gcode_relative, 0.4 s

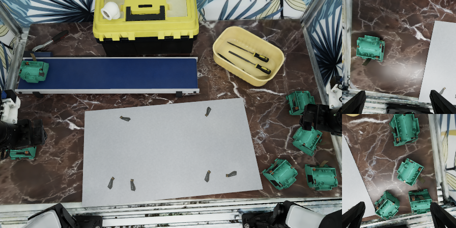R 251 -408 179, 23 -5 -97, -21 -98 0, 93. L 223 391 175, 21 3 -98, 18 -98 0, 93. Camera -4 6 871, 39 -1 -92, -2 -100 0

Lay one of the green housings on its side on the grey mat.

T2 G91 G1 X18.5 Y35.6 Z-29.8 A-1.4 B10.2 C-3.5 S92.8
